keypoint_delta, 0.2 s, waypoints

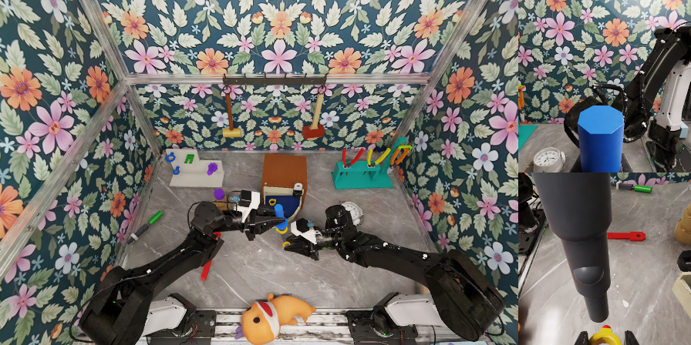R 91 759 323, -93 37 2, 5 6 100, 22. L 50 573 322, 99 -16 0, 0 0 -100, 20. Camera 889, 0 77 64, 100 1 0

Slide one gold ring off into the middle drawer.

R515484505512523556517521511 L500501500500502520500503480
